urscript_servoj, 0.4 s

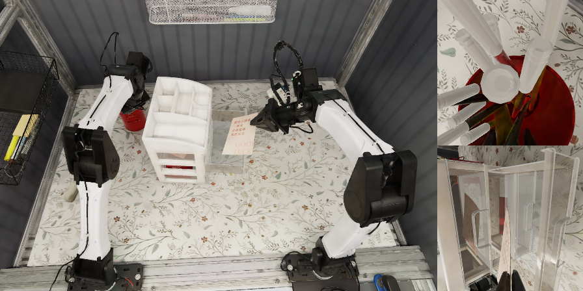R joints 6 98 81 -44 -44 30, 385 -139 199, 24 74 -63, -8 -63 -77, 1. L joints -11 137 132 -67 -24 -46, 535 275 123, 34 36 -87, 64 -76 -6, 25. Camera -94 -2 851, 53 -3 -85, -5 -100 0
servoj([0.1079, 1.7172, 1.4178, -0.7763, -0.7748, 0.5162]) # right
rq_move(252) # right
servoj([-0.1855, 2.3942, 2.3018, -1.1735, -0.4190, -0.8077]) # left
rq_move(189) # left

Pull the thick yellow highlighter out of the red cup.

servoj([0.1078, 1.7172, 1.4178, -0.7746, -0.7758, 0.5162]) # right
rq_move(255) # right
servoj([-0.1834, 2.3800, 2.2811, -1.1600, -0.4352, -0.7638]) # left
rq_move(191) # left
